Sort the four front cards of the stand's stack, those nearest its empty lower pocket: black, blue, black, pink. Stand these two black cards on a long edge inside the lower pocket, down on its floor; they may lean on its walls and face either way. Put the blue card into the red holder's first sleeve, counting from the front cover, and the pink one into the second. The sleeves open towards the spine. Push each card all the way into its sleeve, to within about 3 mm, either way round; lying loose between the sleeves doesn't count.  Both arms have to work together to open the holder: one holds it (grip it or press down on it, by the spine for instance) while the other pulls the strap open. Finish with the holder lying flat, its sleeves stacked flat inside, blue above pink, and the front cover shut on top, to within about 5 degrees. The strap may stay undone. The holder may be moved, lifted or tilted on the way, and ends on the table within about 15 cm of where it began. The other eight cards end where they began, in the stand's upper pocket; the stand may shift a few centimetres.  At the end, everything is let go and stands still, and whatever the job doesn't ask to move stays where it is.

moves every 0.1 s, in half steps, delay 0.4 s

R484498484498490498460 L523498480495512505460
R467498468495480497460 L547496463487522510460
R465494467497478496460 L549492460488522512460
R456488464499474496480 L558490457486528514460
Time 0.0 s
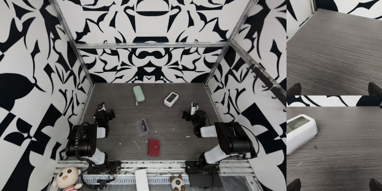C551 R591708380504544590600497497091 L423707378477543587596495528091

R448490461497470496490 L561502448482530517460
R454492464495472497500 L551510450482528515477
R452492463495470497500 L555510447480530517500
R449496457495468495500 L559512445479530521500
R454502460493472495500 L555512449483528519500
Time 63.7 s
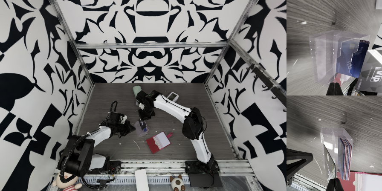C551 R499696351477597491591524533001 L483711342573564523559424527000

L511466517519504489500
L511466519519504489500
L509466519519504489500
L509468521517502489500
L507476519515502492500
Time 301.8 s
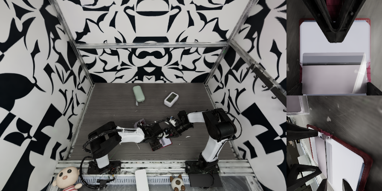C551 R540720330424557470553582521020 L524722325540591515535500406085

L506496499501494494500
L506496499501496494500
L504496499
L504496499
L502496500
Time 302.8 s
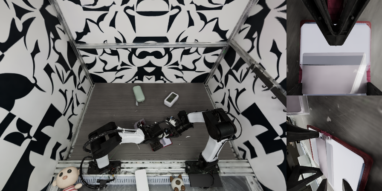C551 R540720330424557470553582521020 L525722325541590517537500407085

R504514497 L506494501
R506514497 L510494502500502498500
R506514499 L515494504
R506514499 L521494507
R506514497 L523494507
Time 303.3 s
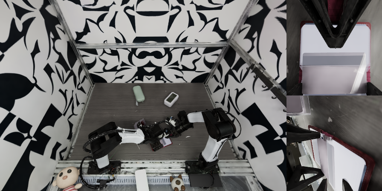C551 R540720330423556470552583520020 L525722325542589517537500407085

R506514499 L525494508
R506514499503500493500 L523494507
R506514497503500493500 L515492504498502500500
R508514499503500493500 L508492503
R508514499503498493500 L504492499
R508514499503498493500 L504492499
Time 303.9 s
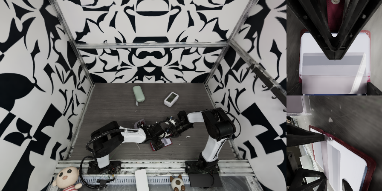C551 R539720330422555470551583519020 L528722326544588517537500407085

R508514499503498493500 L504492499
R508514499503498493500 L504492499
R508514499503498493500 L504494499
R508514499503498493500 L504494499
R508514497503498493500 L502494500
R508514497503498493500 L502494500
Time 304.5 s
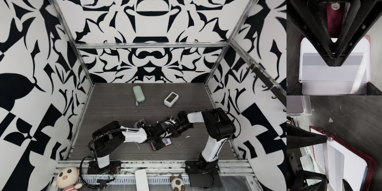C551 R539720330422555470551584519020 L529722326544588517537500407085

R508514499503498493500 L504494499
R508514499503498493500 L504494499
R508514499503498493500 L504496499500500498514
R508514499503498493500 L504496499500500498507
R508514499503498493500 L502496500
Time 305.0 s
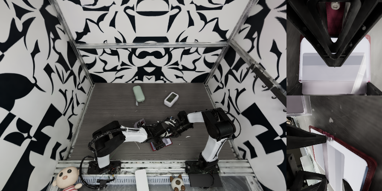C551 R539720330422555470551584519020 L529722326542589517537500407085

R508514499503498493500 L479516495499498508500
R508514499503498493500 L462528489496498515500
R508514499503498493500 L462530489496498515500
R508514499503498493500 L464526489496498515500
R508514499503498493500 L473518492498498512500
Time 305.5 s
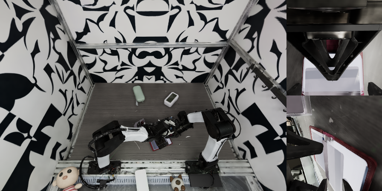C551 R539720330422555470551584519020 L535718328549585517536498407090

R510494499503498493500 L481494497501498506500
R510474499503498493500 L486476498
R516456502503498493500 L488462498
R521440503503498493500 L492454499
R534444511503502493491 L497464505503514506500
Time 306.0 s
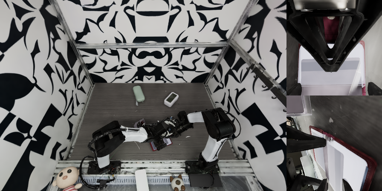C551 R539720330422555470551584519020 L531721326545588515536498407090

R545452518505506493491 L504476512505530509500
R556462520507508491484 L510484515508542513500
R557466518507506491489 L509492517508548515500
R539464515508504497500 L505506509504538514500
R518464510506502501500 L503514504504540514500
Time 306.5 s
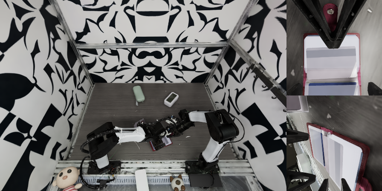C551 R543718331427562470558579522014 L528715325543589515533500406090

R500464502505500505500 L503512504504544516500
R496462503503500510500 L507508509504550516500
R495462505503500510500 L512506512504552516500
R493462505503502510500 L510510511504554516500
R493466507503502510500 L505514505505556518500
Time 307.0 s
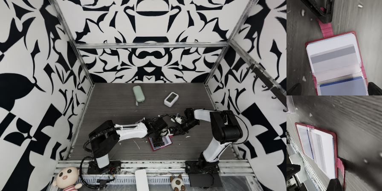C551 R552718333432569474566573521000 L529713327539591510510507401090

R492474503501502510500 L505516505505556518500
R494486501499502508500 L505514505505556519500
R496494501 L505514505503556518500
L505516505503554520500
L501518506503554520500
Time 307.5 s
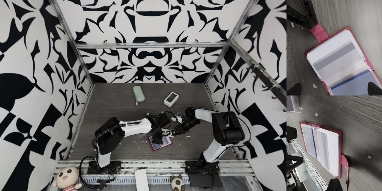C551 R552715333432568475564573523000 L531712330533594505480512403090

L501518506503554520500
L499518506505554521500
L499520508505554521500
L497520507505554521500
L497522505505554523500
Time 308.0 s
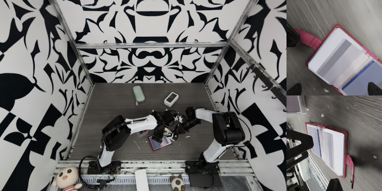C551 R552713333429566475562575522000 L533713332524597500448513415090

L497522505505554523500
L497522505505554523500
L498522502505554523500
L498522498505556523500
L497520496501542520500
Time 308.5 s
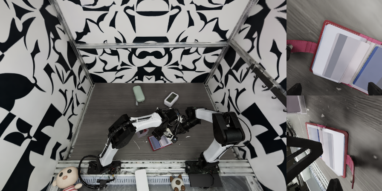C551 R552713333429566475562575522000 L534713334515599500424511436090

L495518495498526516500
L493518493498514512500
L493518493495508509500
L497518492495506507500
L497518490495504507500
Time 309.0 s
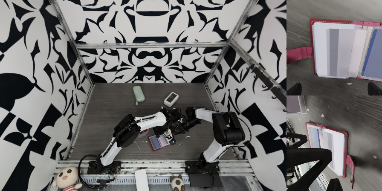C551 R552713333429566475562575522000 L535714336506600502408506461090

L499516492497502505500
L501508494
L501502496
hold
hold
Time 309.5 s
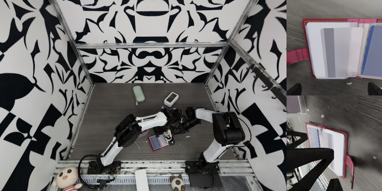C551 R552713334429566475562575522000 L535716336503600502406503465090

hold
L504510501498500500495
L504518501500500500495
L506522501500500500495
L504522499
L504520499
L502522500
